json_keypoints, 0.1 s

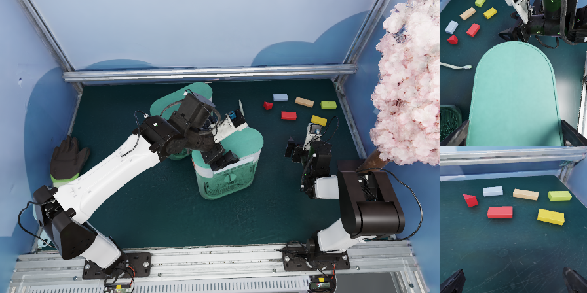R 384 -328 78, 91 -11 -40, -13 -99 -1, 95. L 264 -42 260, 23 -66 -72, -94 -33 1, 88. Camera -106 -4 894, 50 -2 -86, -4 -100 0
{"right": {"points": [274.4, -313.9, 125.9, 390.9, -270.3, 78.5, 376.3, -384.8, 77.8]}, "left": {"points": [236.3, 37.1, 345.8, 212.9, -59.8, 260.0, 314.4, -24.0, 259.4]}}

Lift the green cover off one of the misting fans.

{"right": {"points": [274.4, -313.9, 126.0, 390.9, -270.4, 78.5, 376.3, -384.8, 77.9]}, "left": {"points": [235.0, 38.3, 357.3, 210.7, -55.8, 269.6, 309.5, -21.9, 268.1]}}
